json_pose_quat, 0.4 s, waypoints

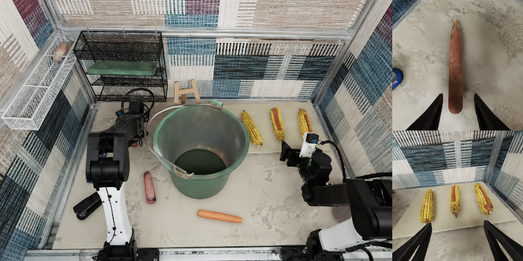R 378 -318 116, 97 -4 -23, -6 -100 -6, 93. L 479 354 38, 38 30 -87, 63 -78 1, 53. Camera -147 94 885, 62 -2 -79, -2 -100 1
{"right": {"position": [0.378, -0.318, 0.116], "rotation": [0.007, -0.785, 0.041, -0.619], "gripper": 0.093}, "left": {"position": [0.479, 0.354, 0.038], "rotation": [0.077, -0.912, -0.325, -0.238], "gripper": 0.053}}

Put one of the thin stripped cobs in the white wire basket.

{"right": {"position": [0.378, -0.318, 0.117]}, "left": {"position": [0.475, 0.357, 0.024], "rotation": [0.079, -0.914, -0.331, -0.222], "gripper": 0.052}}
